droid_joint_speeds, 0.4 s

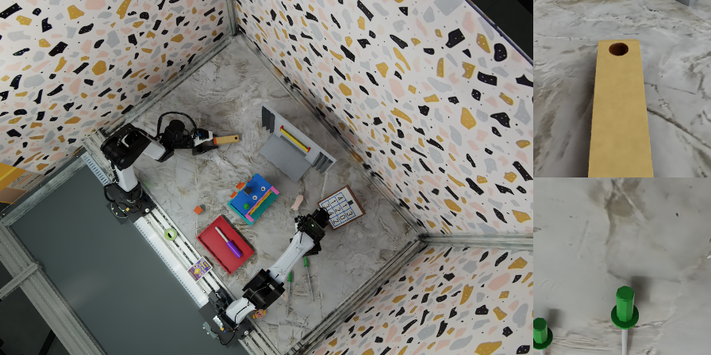R joints 8 125 103 -84 19 -50, 359 -313 77, -21 -36 -91, 87 -50 -1, 35. L joints 8 111 25 51 36 22, 378 261 18, 76 -49 -43, -55 -84 -1, 45. Camera 289 -169 1508, 10 12 -99, 76 -65 0

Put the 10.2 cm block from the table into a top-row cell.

[0.00, 0.00, 0.00, 0.00, 0.00, 0.00, 0.61, 0.00, 0.00, 0.01, -0.01, 0.00, 0.00, 0.51]
